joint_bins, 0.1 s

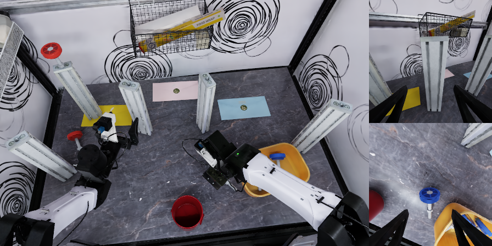R joints 39 92 63 -47 5 -8, 270 -107 96, 25 8 -96, 71 -69 13, 80. L joints -13 82 26 57 3 1, 403 210 226, 97 -25 1, -25 -97 -2, 89. Camera 15 4 865, 50 1 -87, -1 -100 -1

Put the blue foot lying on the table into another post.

128 128 128 128 128 128 219 128 128 128 127 128 128 247
